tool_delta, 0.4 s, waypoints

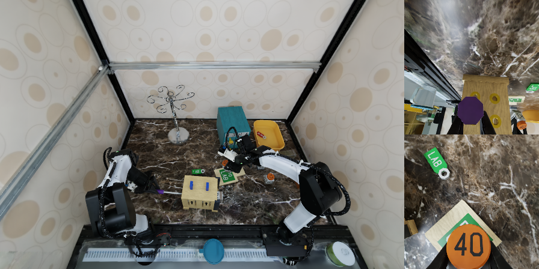R 141 789 453, -48 85 24, 48 2 88, 38. L -209 764 305, 53 84 -14, 10 10 99, 17. Camera 883, 0 76 65, 100 -1 0

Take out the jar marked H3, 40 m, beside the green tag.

R582524501497556496494 L501500500500500501483
